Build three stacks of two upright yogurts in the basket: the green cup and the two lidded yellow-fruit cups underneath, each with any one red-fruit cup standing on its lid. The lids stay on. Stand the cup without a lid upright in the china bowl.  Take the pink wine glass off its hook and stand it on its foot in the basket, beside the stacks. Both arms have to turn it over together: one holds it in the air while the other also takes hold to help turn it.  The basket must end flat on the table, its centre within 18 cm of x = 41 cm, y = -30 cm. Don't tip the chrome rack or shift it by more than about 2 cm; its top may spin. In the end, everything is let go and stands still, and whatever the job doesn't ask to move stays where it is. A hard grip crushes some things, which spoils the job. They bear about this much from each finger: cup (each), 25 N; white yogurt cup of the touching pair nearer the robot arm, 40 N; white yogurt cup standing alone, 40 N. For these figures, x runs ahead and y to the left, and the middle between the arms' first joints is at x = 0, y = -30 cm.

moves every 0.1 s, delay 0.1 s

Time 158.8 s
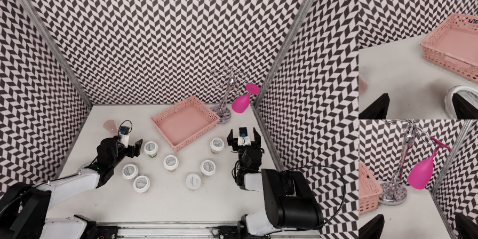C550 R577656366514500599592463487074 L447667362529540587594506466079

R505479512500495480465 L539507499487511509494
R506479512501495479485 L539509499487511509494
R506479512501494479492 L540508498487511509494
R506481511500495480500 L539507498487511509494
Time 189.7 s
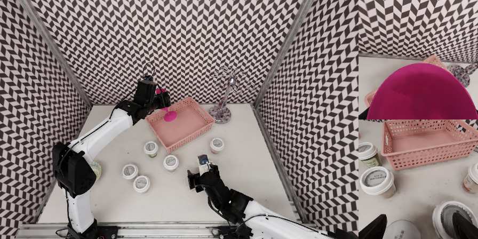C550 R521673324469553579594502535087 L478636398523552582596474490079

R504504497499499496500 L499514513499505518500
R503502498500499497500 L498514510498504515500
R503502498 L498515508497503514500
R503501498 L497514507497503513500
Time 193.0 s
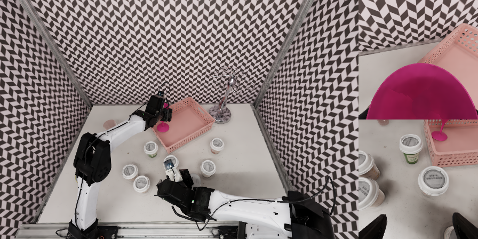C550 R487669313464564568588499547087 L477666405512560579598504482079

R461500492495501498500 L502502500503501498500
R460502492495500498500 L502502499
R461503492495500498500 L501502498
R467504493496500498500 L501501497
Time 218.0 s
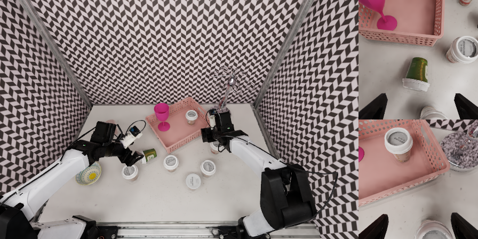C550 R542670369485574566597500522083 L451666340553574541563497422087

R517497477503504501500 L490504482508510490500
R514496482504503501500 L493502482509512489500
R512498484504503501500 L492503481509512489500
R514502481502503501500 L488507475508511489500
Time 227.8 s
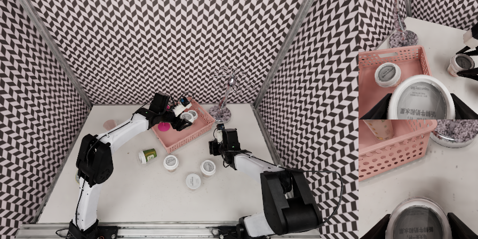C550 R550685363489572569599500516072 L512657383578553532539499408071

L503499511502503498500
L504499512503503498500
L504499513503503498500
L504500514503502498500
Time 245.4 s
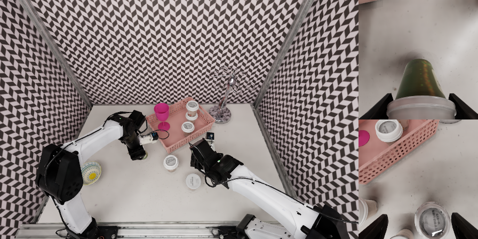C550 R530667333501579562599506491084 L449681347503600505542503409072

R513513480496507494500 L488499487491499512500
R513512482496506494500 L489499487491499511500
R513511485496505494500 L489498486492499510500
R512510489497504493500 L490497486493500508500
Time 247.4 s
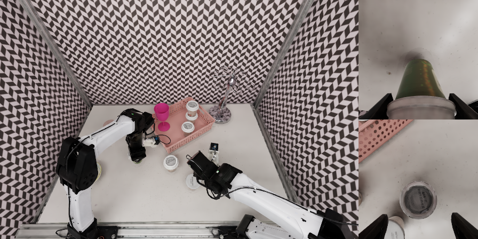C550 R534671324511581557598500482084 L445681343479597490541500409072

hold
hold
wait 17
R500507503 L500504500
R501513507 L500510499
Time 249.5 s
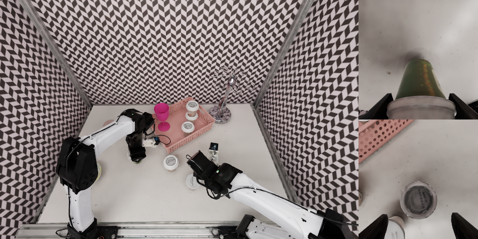C550 R533671324510581558598500483084 L445682343479597490541500409072

R501522511500501500500 L500512500
R503529511 L501511501
R502527508 L502508503
R501522507 L501506503
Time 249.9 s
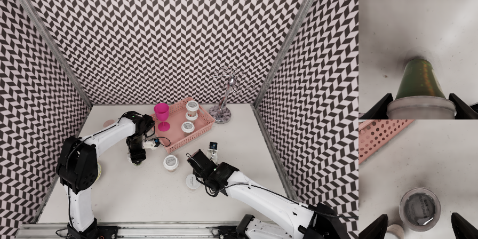C550 R534676328512581558598499481084 L445685342479597490541500409072

R500518506 L501504502
R501519505 L501502501
R502518502 L500502501
R502517501 L500502500
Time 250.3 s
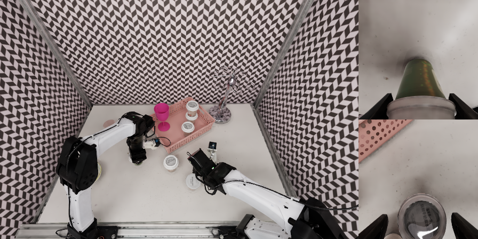C550 R534679331511580559598500481084 L445685343479597491541500409072

R502516501 L500502500
R502517501
R502516499
R502513497 L500502500499500500522
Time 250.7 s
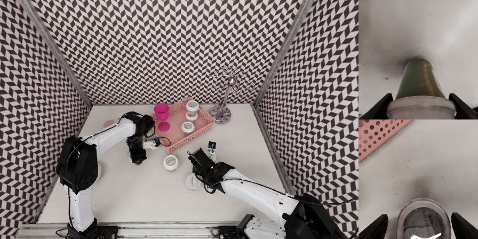C550 R534681332511580559598500481084 L445685343479597491541500409072

R502511496 L500502500499500500522
R503510496 L500502500499500500513
R503510495
R503511495
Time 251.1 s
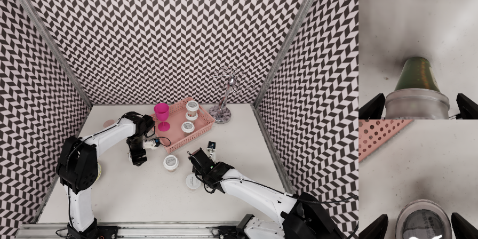C550 R534682332511580560598501482084 L445685343479597491541500409093

R502509495
R501505497499500500495
R501502499500500500495
R501501500500500500494
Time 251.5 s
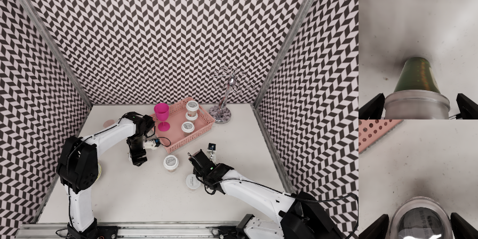C550 R534684331511581558598500482079 L445686343479597491541500409093

R501500500500500500494
R500499500500500500494
R500499500500500500494
R500499500500500500494
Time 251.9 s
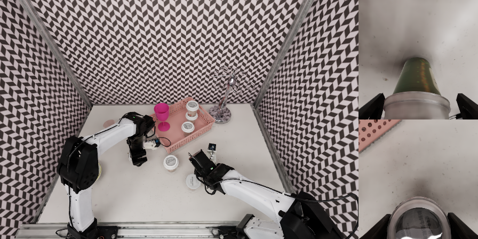C550 R535684331511581558598500482072 L445686343479597490541500409093

R500499500500500500494
R500499500500500500495
R500499500500500500495
R500499500500500500507 L500500500501500498500
L500500500503499494500
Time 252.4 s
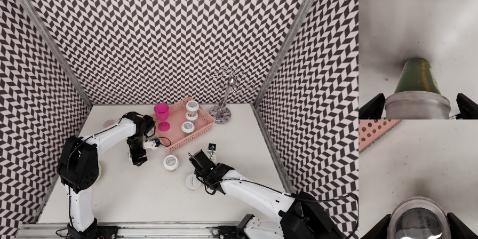C550 R535684331511581558598500482072 L446686343479597491541500409093

L501500500506499488500
L502498501509498482500
L505492505513498477500
L509489510517498473500
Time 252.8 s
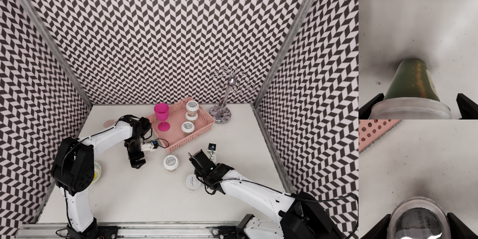C550 R535684331511581558598500482072 L444688341489599492543498410093

L512491511518499472500
L514493512518499471500
L515493513518499471500
L516491514518500471500
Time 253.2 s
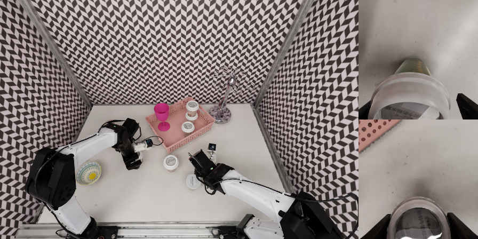C550 R535684331511581558598500482072 L444688340512599504547498412093

L515489514517500474500
L515488514516501476500
L514487514514501481500
L513487512513502484500
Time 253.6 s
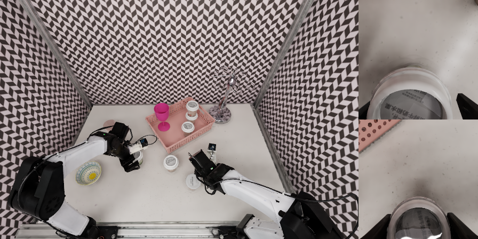C550 R535684331511581558598500482072 L445689341531594513549496413093

L511487511511502488495
L509488508509502491495
L507488508508501494500
L506489506507501495500
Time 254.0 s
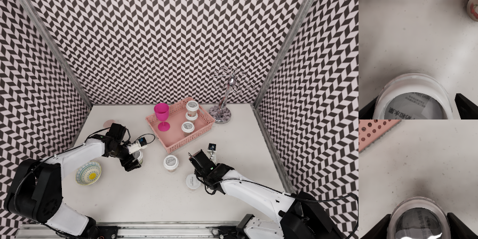C550 R535684331511581558598500482072 L446688342537591517549497413089

L505490505506501495500
L505490504506501496500
L504492504505501496495
L502494503503501498495
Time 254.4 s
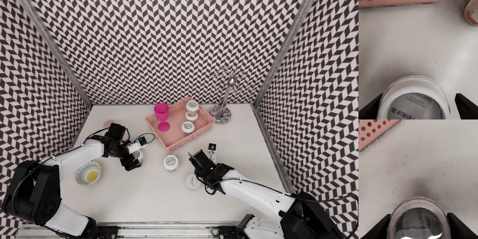C550 R535684331511581558598500482072 L447686343539590521548499412087

L501498502501501499494
L500500500500500500494
L500500500500500500494
L500501499500500500494
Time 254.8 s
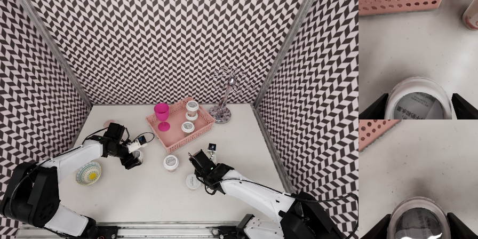C550 R535684331511581558598500482072 L448686344541589522548500412078

L500501499499500500494
L500501498499500500494
L500501498499500500494
L500501498499500500494
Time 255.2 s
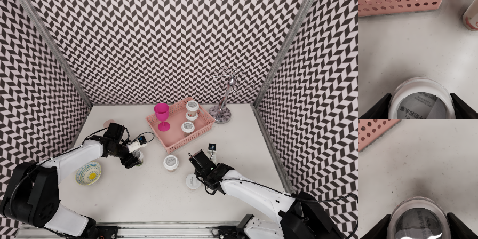C550 R535684331511581558598500482072 L448686344541589522548500412073

L499501499499500500495
L499501499499500500507
hold
hold
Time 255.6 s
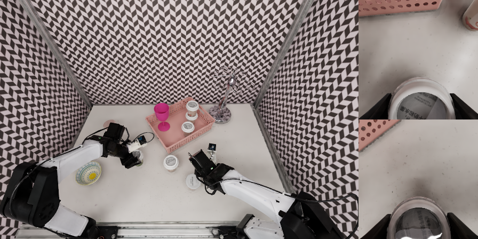C550 R535684331511581558598500482072 L448686344541589522547500412073

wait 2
L500491499
L501480499
L507463506500498500500
L514446515502497500500
L525435527504494500500
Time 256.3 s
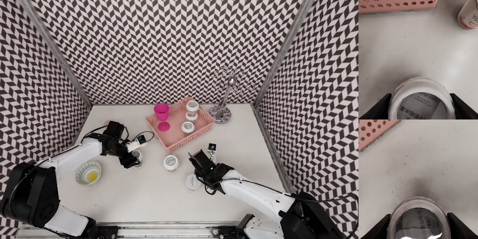C550 R535684331511581558598500482072 L449679344541589519548497412073

L532435530503493500500
L536445531500490501500
L535458531496488502500
L532475530495488503500
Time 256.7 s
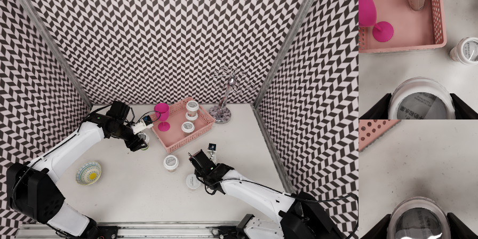C550 R535684331511581558598500482072 L461657356542587526551501414073

L530485529496488503500
L528491528497488503500
L519495521498490503500
L521500523500491503500
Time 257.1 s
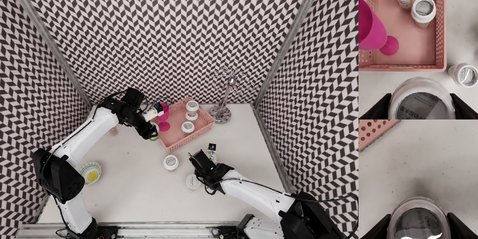C550 R535684331511581558598500482072 L472653364539588526557498418073

L522504525501491502500
L527505530502492502500
L522506525502493501500
L518506522502493501500
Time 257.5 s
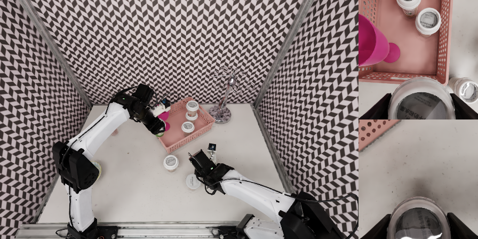C550 R535684331511581558598500482072 L479655370537589526561498421073

L514505519502494501500
L515503520503494501500
L515504518504495501500
L513505515503496501500
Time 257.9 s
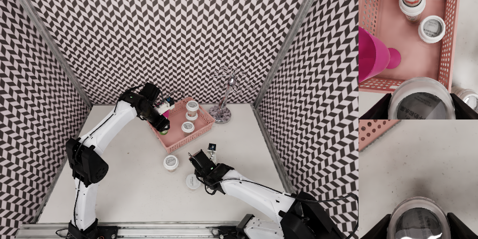C550 R535684331511581558598500482072 L482657374536589527564497423073

L510503512503496501500
L509501513504496501500
L509501513504497501500
L510501514504497501500
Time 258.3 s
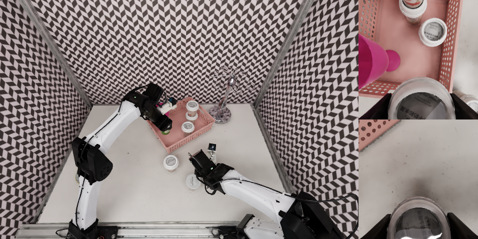C550 R535684331511581558598500482072 L484658375535590527565497424073

L511503514504497501500
L509503512503497501500
L507502510503497501500
L505500509503497501500
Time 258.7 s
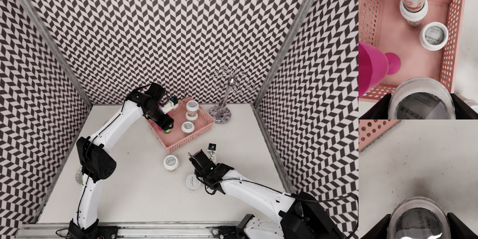C550 R535684331511581558598500482072 L486659377535590527566497425073

L504500508504497501500
L505500508504498501500
L505500508504498501500
L505500508504498500500
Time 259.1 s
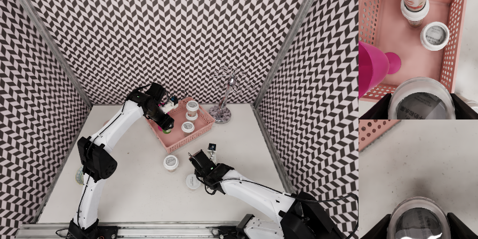C550 R535684331511581558598500482072 L486659377534590528566498425073

L504499507503499500500
L502498506
L501498504
hold
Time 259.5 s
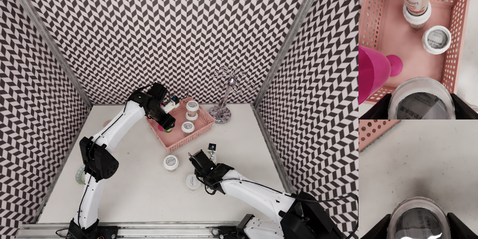C550 R535684331511581558598500482072 L487659379533589530567500426073

hold
hold
R499491501 L500509500
R499481501 L501520499
R497472510500496500500 L501533497
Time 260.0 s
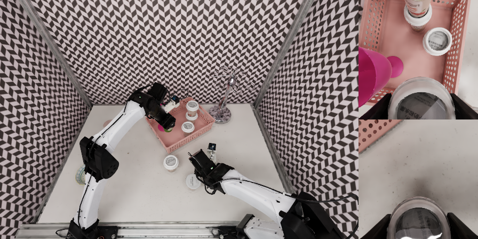C550 R534681332510580559598501482072 L487663379533589530567500426073

R496469517499492499500 L501533495
R496477516497491498500 L503515498504500497500
R493485520496487497500 L505500502508500495500
R489493524495484496500 L506492504509500495500
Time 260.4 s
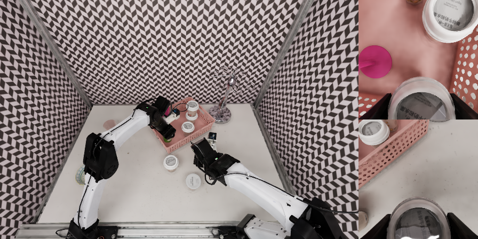C550 R532669340504578563599505487072 L486681377530592524567498426073

R487496530494482495500 L504493503508500495500
R488500521495485496500 L503491502506500496500
R485497523496483497500 L502493500505500497500
R484496525497482498500 L501493500504500497500
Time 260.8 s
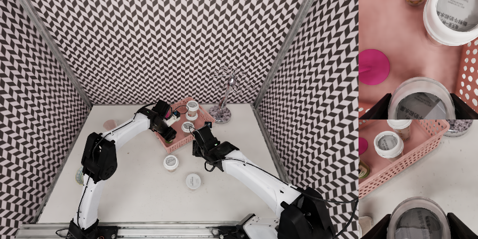C550 R529665349499579561600502500072 L487684378532591528567499426073

R482492535497481498500 L500496498504500498500
R486497525497485498500 L500493497503500498500
R484497524497484498500 L499497496
R484498525496482498500 L498501495
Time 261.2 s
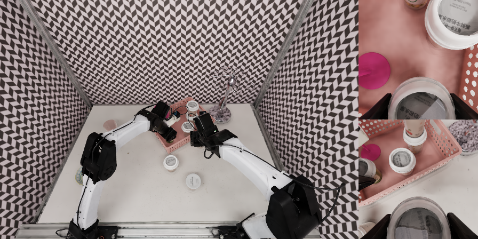C550 R526660359491579561599500513072 L488685379533589531567500426073

R483496531497482499500 L498504494
R483495532497482499500 L497504493
R482497529496481499500 L497504492
R483500523496483499500 L496504492
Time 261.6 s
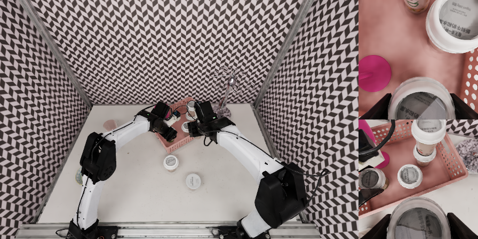C550 R522654371484578560596499527072 L488685380534588532568501426073

R486505516495485499500 L496503491
R490510505495490499500 L496504491498501502514
R492513499495493499500 L496504491498501502512
R494514497495495500500 L496502491498501502506
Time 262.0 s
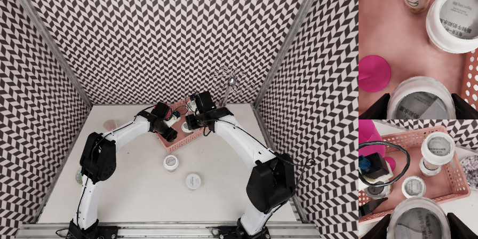C550 R519653376479578558593498536072 L488687379534589531568500426084

R495513498496496500500 L498496495
R495512499496497500500 L499493498
R495512500496497501500 L499492499
R496510500497498501500 L497485497
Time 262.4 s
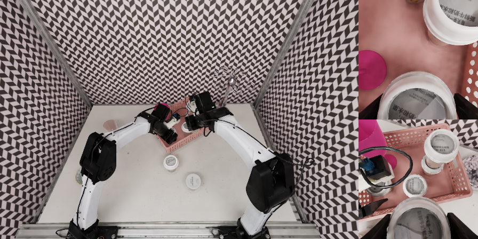C550 R519654375478580556592499538072 L487687378533589530568500426084

R497506499 L495479496
L492469493
L490462491
L488462482501500499504
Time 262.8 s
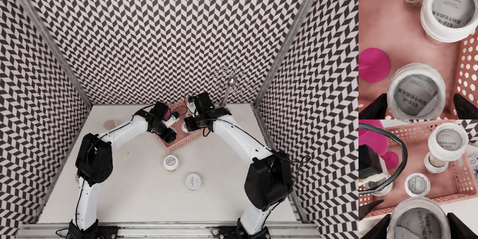C550 R518656375477581554592500539072 L486680375533589530567500426084

L486465475
L486475473
L488485468499501499500
L491493465499501499500
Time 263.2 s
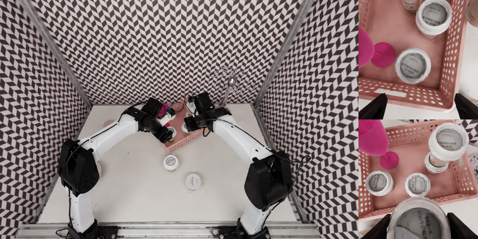C550 R518656375476581554592500539072 L481667367535588533567501426087

L492496461499502499500
L499493463501501497500
L505490465503500496500
L508492466503500496500
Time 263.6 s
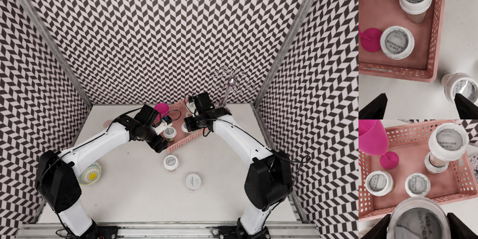C550 R518656375476581554592500539072 L479665351536588531564500424087

L512496467503499496500
L515499468502498496500
L518501468502498496500
L521502470502498496500
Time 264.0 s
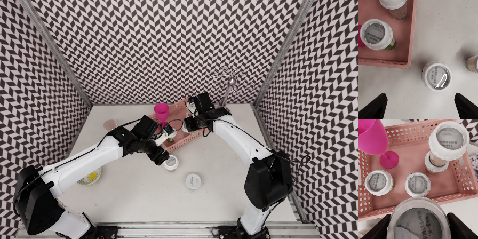C550 R518656375477581554592500539072 L483663337539587531562500421087

L523503471502497496500
L523504473502496496500
L526506475502496496500
L529508477502496496500
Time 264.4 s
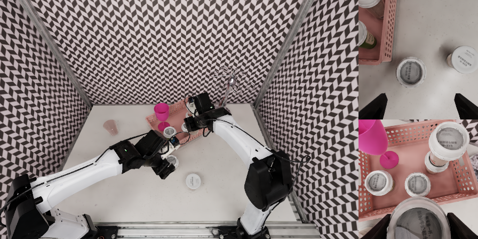C550 R518656375477581554592500539072 L490664324542585531560500420087

L531509479502496496500
L533512483502496496500
L533515487502495497500
L531519492502495497500
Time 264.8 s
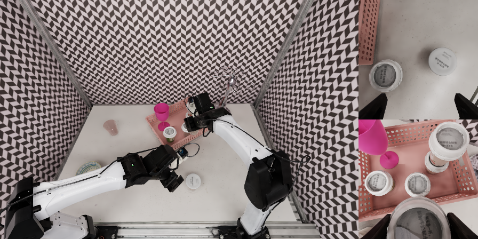C550 R518656375477581554592500539072 L499665315545583533558500419087

L523519498501495499500
L519518501501495499500
L518515503501495499500
L519516501501496499500
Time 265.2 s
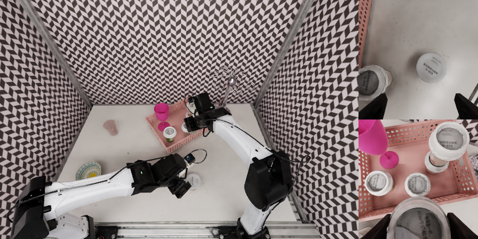C550 R518656375477581554592500539072 L505668312546582534560500420087

L518515501
L516513502
L513510504
L513509505
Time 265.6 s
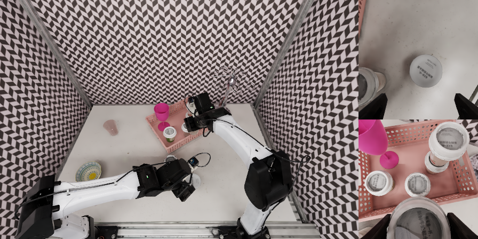C550 R518656375477581554592500539072 L508671310545582534560500420087

L514508504
L516509503501498499500
L516508503
L514506505
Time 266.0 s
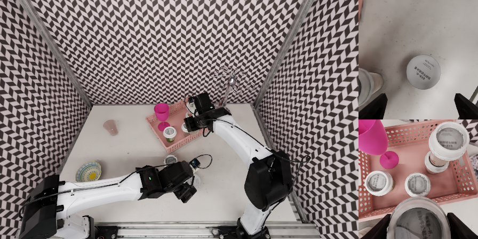C550 R518656375477581554592500539072 L509672309545582534560501420087

L512504507
L511504507
L510504507
L508504505
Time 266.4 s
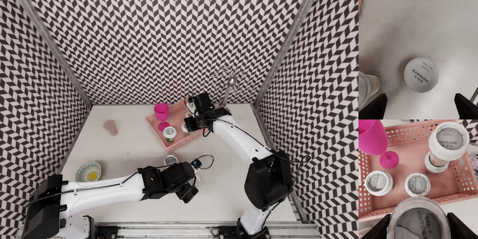C550 R518656375477581554592500539072 L511673310546582535561501421087

L504502503
L502500502
L501499501
hold
